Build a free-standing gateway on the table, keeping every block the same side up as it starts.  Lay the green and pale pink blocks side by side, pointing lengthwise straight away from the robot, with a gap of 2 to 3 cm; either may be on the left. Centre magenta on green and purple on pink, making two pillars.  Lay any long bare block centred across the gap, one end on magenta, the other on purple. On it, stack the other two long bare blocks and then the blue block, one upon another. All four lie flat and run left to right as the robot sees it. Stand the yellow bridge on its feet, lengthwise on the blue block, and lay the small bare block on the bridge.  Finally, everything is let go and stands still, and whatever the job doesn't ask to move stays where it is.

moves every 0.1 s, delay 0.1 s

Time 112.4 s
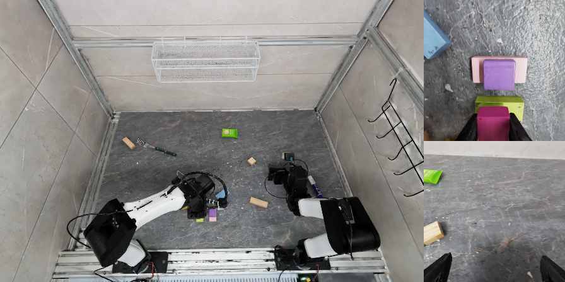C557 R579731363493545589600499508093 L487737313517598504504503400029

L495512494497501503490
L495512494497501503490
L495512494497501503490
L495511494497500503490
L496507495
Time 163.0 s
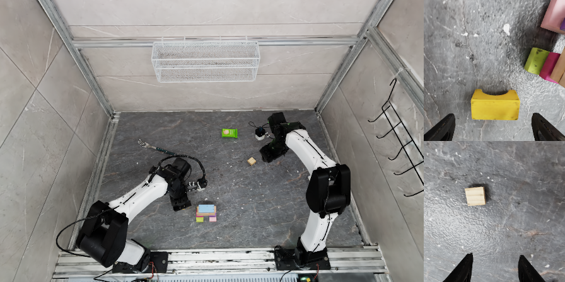C557 R564722369490599511584502554049 L468735324514599506532501405077

L499522498
L500520499
L500513500
L500507500
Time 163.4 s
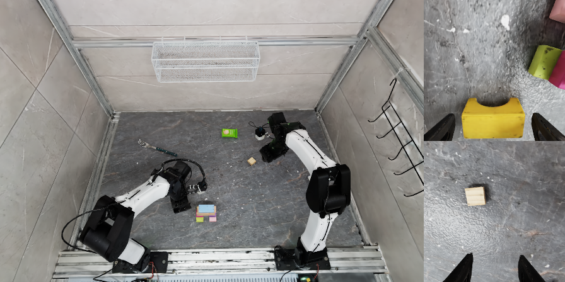C557 R564722369490599511584502554049 L468741324514599504530500405077

L500503500
L499503499
L499503498
L498503497
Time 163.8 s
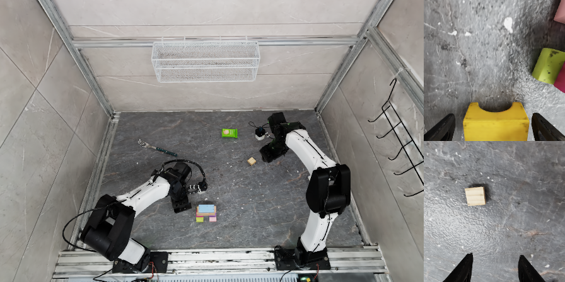C557 R564722369490599511584502554049 L469742324515599506530501405077

L499502498
L499501498
hold
hold
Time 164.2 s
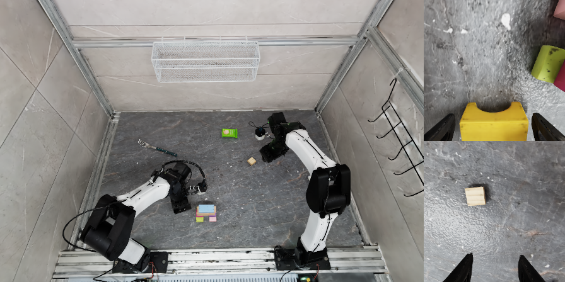C557 R564722369490599511584502554049 L468743324515599505529501404077

L500500499500500501460
L500500500500500501460
L500500500500499501476
L500500500500499501479
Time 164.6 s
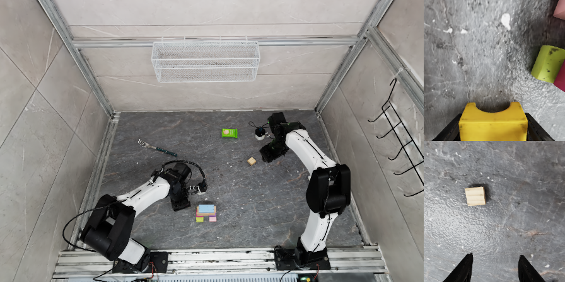C557 R564722369490599511584502554049 L468743324515599505529501404058

L500500500500499500479
L499500500500500501479
L499494500
L499488500
L499471500500492500490
L500454502501485500490
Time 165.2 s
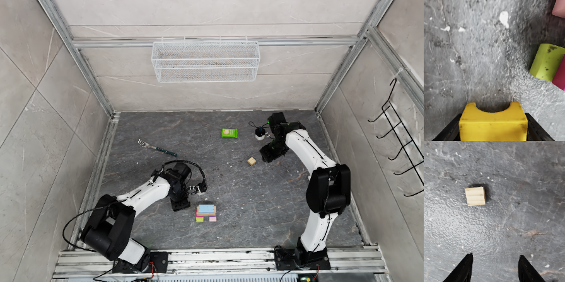C557 R564722369490599511584502554049 L468742323514599503529499404058

L505439503503473499490
L508434500503465500490
L511438492501459501490
L511443487499456501490
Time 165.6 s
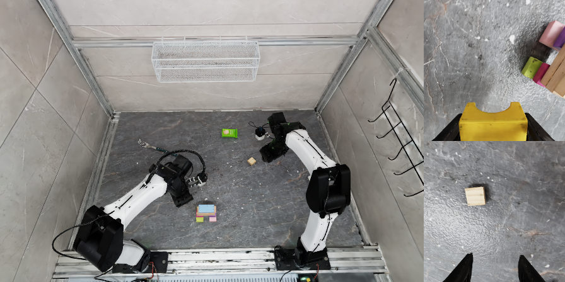C557 R564722369490599511584502554049 L471726324514599510550501413058

L516448483498453501490
L520451482499452501490
L528462479500451501490
L532474477499450502490
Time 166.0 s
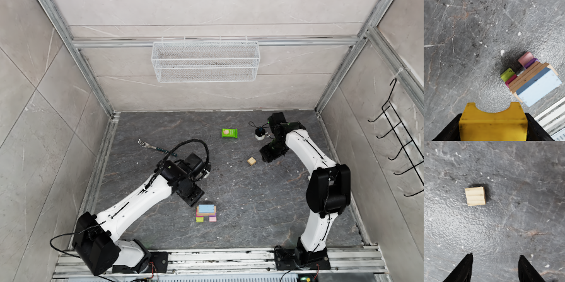C557 R564722369490599511584502554049 L481711318511599513579500438058

L530499479499449502490
L526515483500449502490
L514522492502455502490
L507524500503462501490
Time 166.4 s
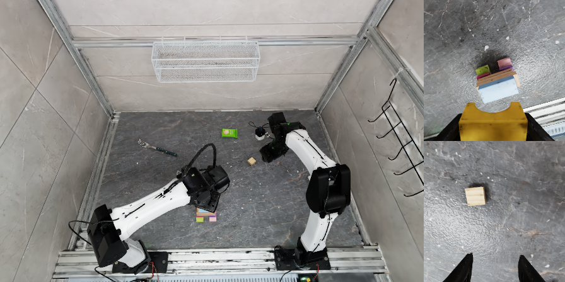C557 R564722369490599511584502554049 L493711309502599512597501475058

L500519505504474500490
L499515506505484500490
L500507506505491499490
L500504506504495499490
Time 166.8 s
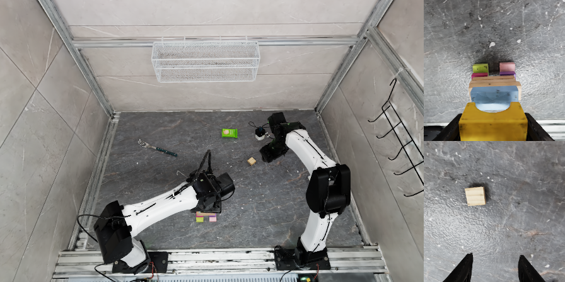C557 R564722369490599511584502554049 L495717309498599512600502499058

L500501505504497500490
L499500504503498501490
L498499504503499501490
L497499503503499501490
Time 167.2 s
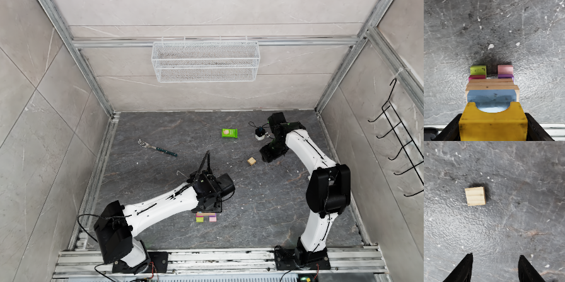C557 R564722369490599511584502554049 L495718309499599513600501502058

L498499503
L498499501
hold
hold
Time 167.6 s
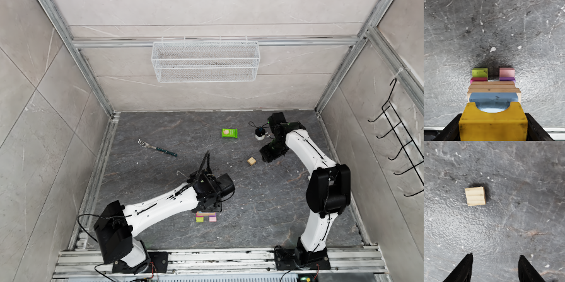C557 R564722369490599511584502554049 L495718310498599515600502503058

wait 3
R494503503 L500501500
R488505506500499500500 L500503500
R475517513500496500500 L500503500
R463527519500494501500 L501501500
